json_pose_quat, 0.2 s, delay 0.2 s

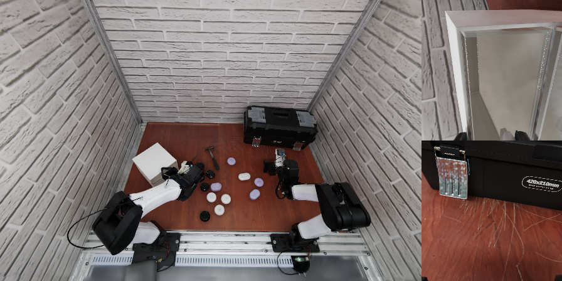R 385 -281 79, 91 4 -42, 7 -100 5, 88. L 276 293 136, 64 69 -34, -24 -24 -94, 33. Camera -121 81 877, 63 -1 -78, 0 -100 2
{"right": {"position": [0.385, -0.281, 0.079], "rotation": [0.004, 0.841, 0.043, 0.539], "gripper": 0.088}, "left": {"position": [0.276, 0.293, 0.136], "rotation": [0.536, -0.761, 0.302, -0.208], "gripper": 0.033}}

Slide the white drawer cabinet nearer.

{"left": {"position": [0.251, 0.291, 0.135], "rotation": [0.556, -0.765, 0.278, -0.168], "gripper": 0.022}}
